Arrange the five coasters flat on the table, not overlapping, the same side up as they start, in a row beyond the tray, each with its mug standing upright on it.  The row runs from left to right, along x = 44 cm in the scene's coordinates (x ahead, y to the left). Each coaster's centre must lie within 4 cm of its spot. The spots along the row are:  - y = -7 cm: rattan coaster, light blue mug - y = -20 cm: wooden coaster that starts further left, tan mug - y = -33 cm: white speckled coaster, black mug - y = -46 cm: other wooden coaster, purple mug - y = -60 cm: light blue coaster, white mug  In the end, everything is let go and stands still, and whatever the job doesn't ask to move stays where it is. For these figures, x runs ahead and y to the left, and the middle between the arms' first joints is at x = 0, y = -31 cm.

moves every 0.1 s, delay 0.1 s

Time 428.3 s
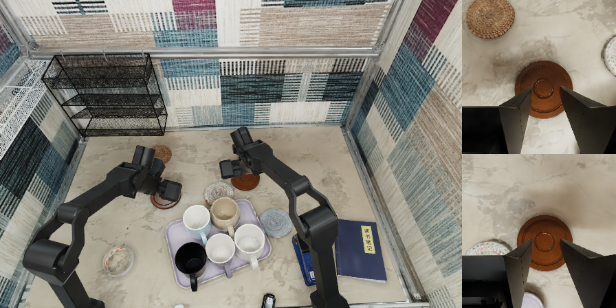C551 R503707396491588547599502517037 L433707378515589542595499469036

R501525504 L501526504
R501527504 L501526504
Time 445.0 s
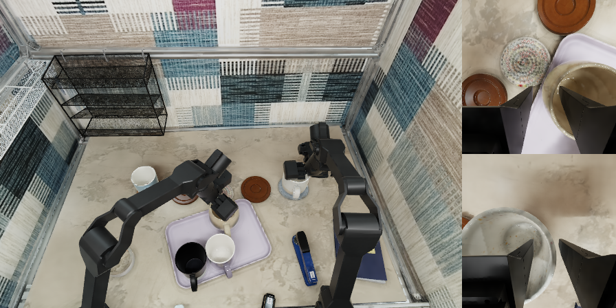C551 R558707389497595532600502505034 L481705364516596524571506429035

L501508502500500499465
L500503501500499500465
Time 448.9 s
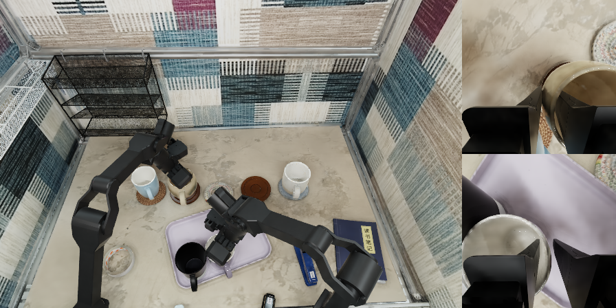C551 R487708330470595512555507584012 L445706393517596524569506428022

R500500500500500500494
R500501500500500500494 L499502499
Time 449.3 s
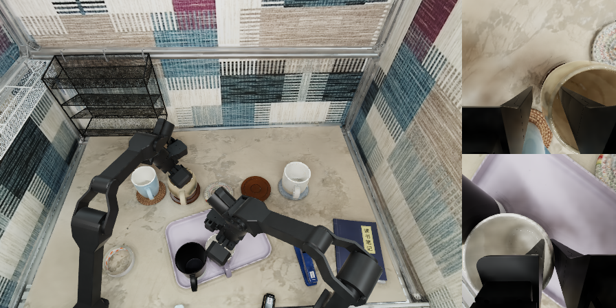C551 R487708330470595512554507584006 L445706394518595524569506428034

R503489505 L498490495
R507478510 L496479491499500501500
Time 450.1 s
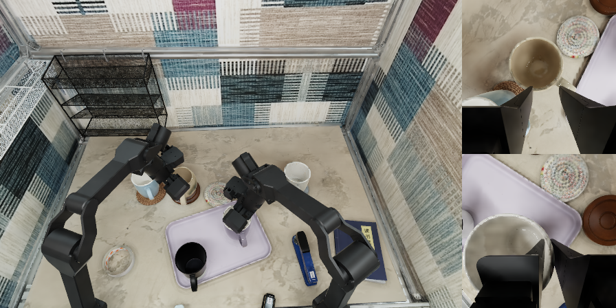C551 R502700352472595514562507578006 L447692371518596523571503430034

R533498549501507500494 L512502438498497495500
R533499548501507500494 L512502438498496495500
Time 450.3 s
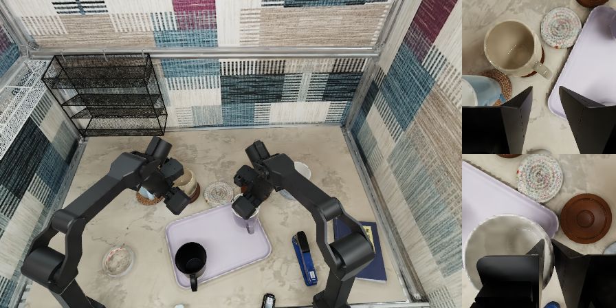C551 R509700362472595515566507575006 L449691358521595522573500432034

R531498544500505500494 L512501438498496496500
R528498540500504500494 L512501438498496496500
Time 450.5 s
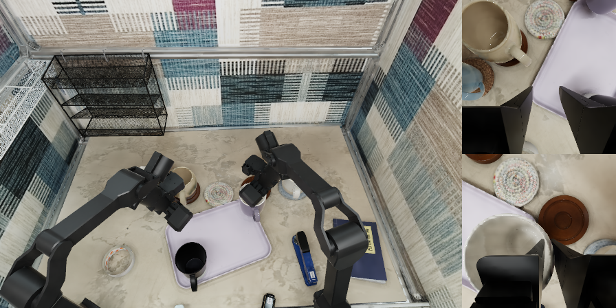C551 R515701371473595517569507572006 L452691346523595521575497433034

R520498530501503500494 L511501443498497496500
R515498523 L510501448498498496500
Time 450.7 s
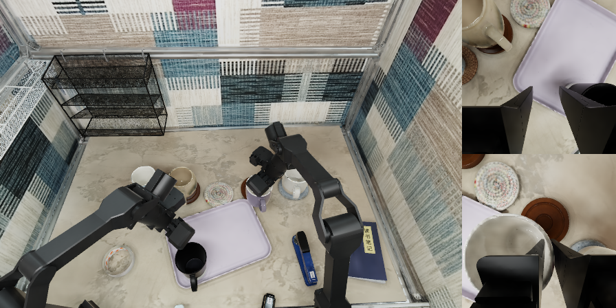C551 R520701379474595517571507570006 L454691333525595521576494435034

R507499512 L507500461499498498500
R502499504 L505500471
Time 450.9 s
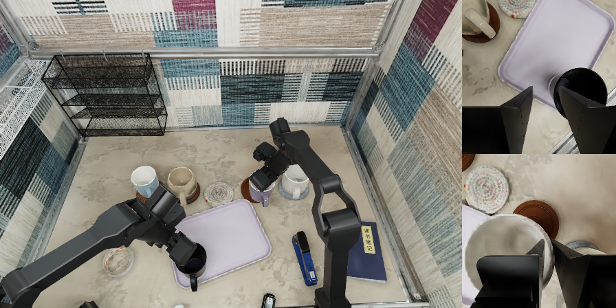C551 R523701383474595518572506569006 L456691324527594521577492436034

R499498500 L502500486
L501500496
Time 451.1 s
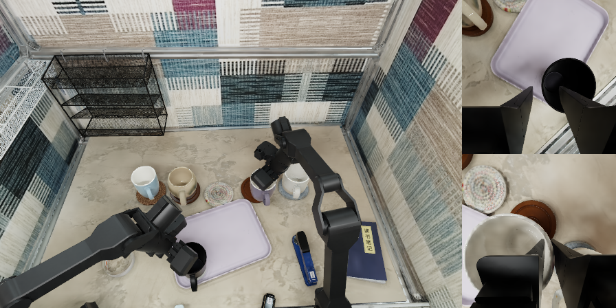C551 R523701383474595518572506570006 L457691319526594521578492437034

hold
hold
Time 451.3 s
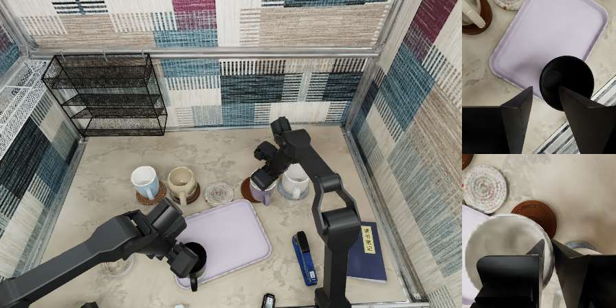C551 R523701383474595518571506570006 L457691319526594521578492438034

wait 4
R497504508 L503510503
R494507516 L505521506
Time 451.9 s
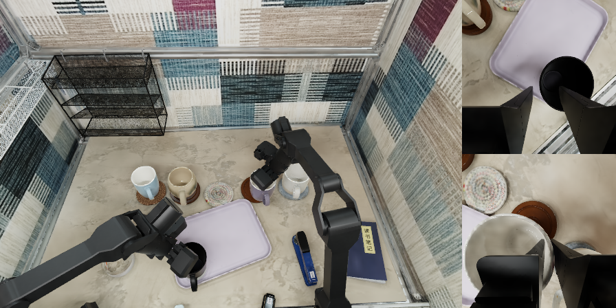C551 R523701383474595518571506570006 L457692319526594521578492438034

R492510519 L506528507
R492512518 L506529507
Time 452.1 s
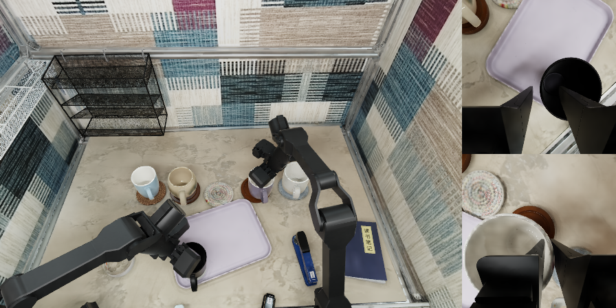C551 R521702387474595518571507570006 L458696320526594521578492438034

R494512511 L505523505
R497511505 L503517503
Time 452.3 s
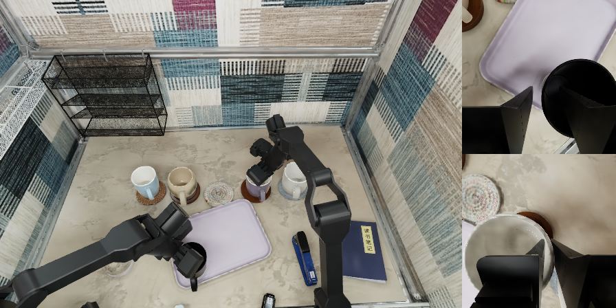C551 R520705390474595518571507570006 L459702321526594521578493438034

R500507502499501500528 L501508502500500499466
R500503501499500500528 L500504500499500499466
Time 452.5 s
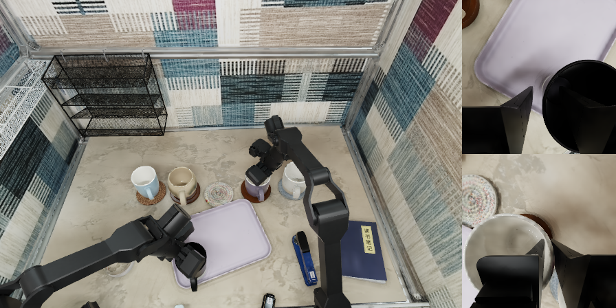C551 R520707391473595518572507570008 L460705322526594521578492438027

R500501500500500500524 L500500500499500500481
L500500500500500500493
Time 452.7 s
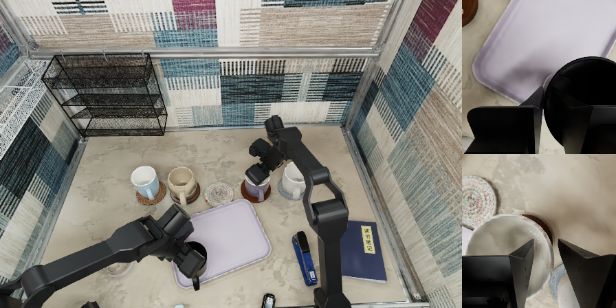C551 R519707391473595518572507569033 L460705322527594521578492438007

R500502499 L500500500500500500493
L500500500500500500493
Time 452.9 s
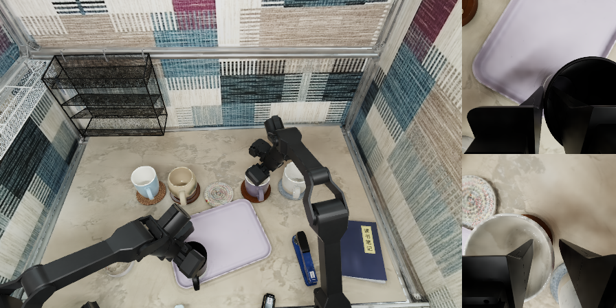C551 R519707391473595518572507569034 L460705322527594521578492438007

hold
R502488498 L502487507
R502475497 L503476513
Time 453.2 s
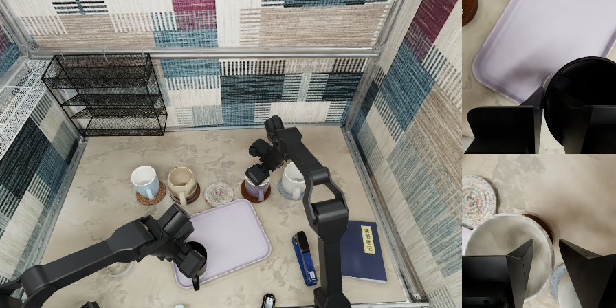C551 R519706391473595518572507569034 L460705322526594520578492438007

R504462495501504501535 L508475534501499499493
R506455494502508501535 L512482550
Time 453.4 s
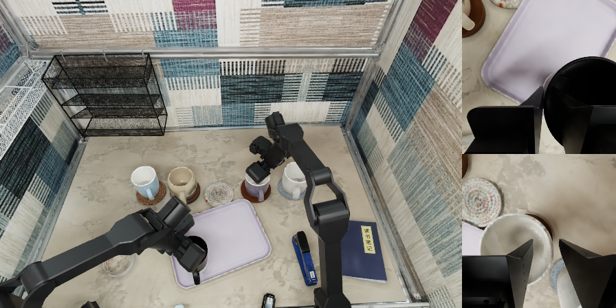C551 R520701390473595518572507569041 L461700326526594520578492438007

R510458487505514501522 L514489560501498499493
R515465481506518501500 L515493561501497500493
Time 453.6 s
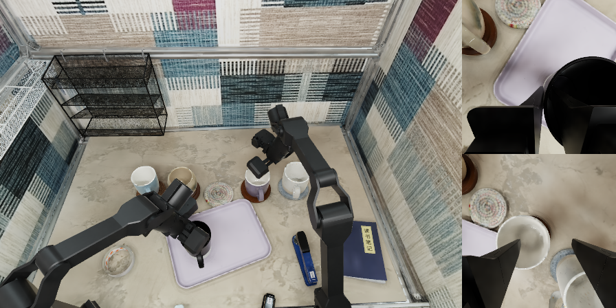C551 R521691389474594522577506564070 L463697337527594521578492438007

R521476473507522502500 L515498562501497500493
R525481468508524503500 L515498563501497500493
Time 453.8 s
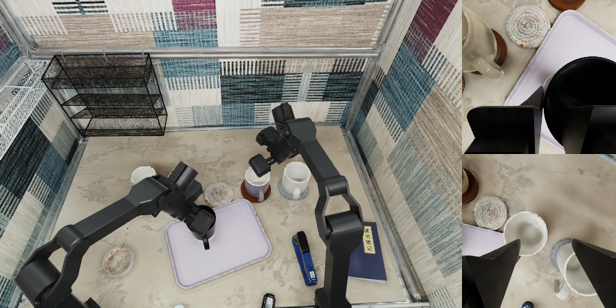C551 R524685385477593530585504553070 L466697350526594522580492440007

R527491463508525503500 L514498559
R528495462508524502500 L513497554500498499493
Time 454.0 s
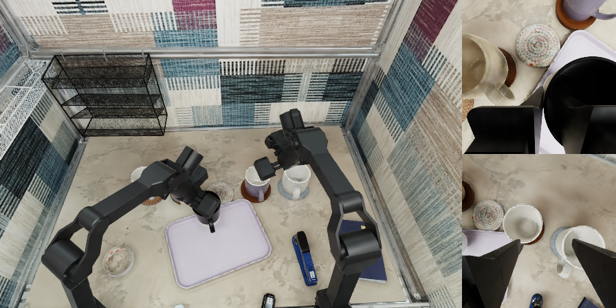C551 R529681378481590539592503538070 L469697362525594523581492442007

R523499468506517501500 L510497541
R517500476504511501500 L508497531501499500493
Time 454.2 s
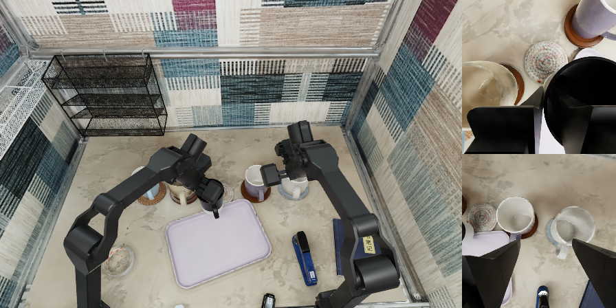C551 R535680371487588546597502523070 L471697373526594523582492443007

R508500488502504501500 L505498515
R503500496 L502499505
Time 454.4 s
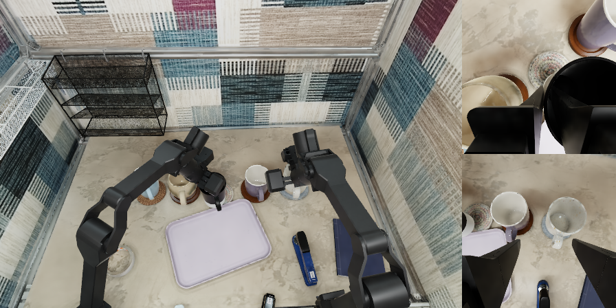C551 R538680368489587549598502518070 L472697378525594523582492443007

hold
hold
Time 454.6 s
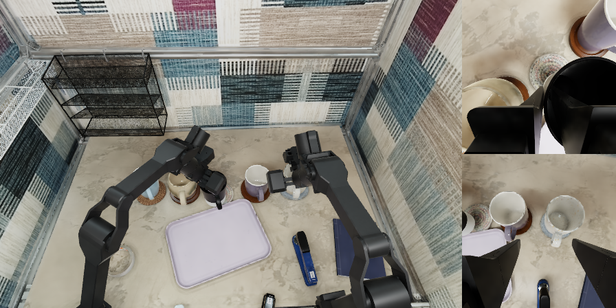C551 R538680367490586549599502517070 L473697378525594523582492443007

hold
L501498500
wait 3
L503503508
L505506515
